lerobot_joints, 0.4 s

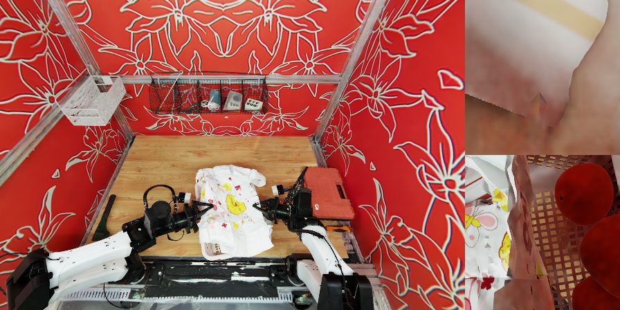R joints 0 55 20 -7 -64 52, 214 -155 144, 34 90 -28, -10 -26 -96, 13. L joints -50 52 18 17 14 -91, 174 30 171, 41 -87 -27, 20 -20 96, 70. Camera -139 -67 871, 65 1 -76, 1 -100 0
{"right_j1.pos": -0.5, "right_j2.pos": 54.8, "right_j3.pos": 19.6, "right_j4.pos": -7.2, "right_j5.pos": -64.1, "right_j6.pos": 51.5, "right_grip.pos": 15, "left_j1.pos": -50.1, "left_j2.pos": 51.9, "left_j3.pos": 18.2, "left_j4.pos": 17.4, "left_j5.pos": 14.2, "left_j6.pos": -91.4, "left_grip.pos": 76}

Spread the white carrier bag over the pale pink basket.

{"right_j1.pos": -2.6, "right_j2.pos": 58.6, "right_j3.pos": 20.9, "right_j4.pos": -10.1, "right_j5.pos": -68.5, "right_j6.pos": 44.4, "right_grip.pos": 0, "left_j1.pos": -56.3, "left_j2.pos": 50.5, "left_j3.pos": 16.8, "left_j4.pos": 17.3, "left_j5.pos": 4.7, "left_j6.pos": -93.9, "left_grip.pos": 34}
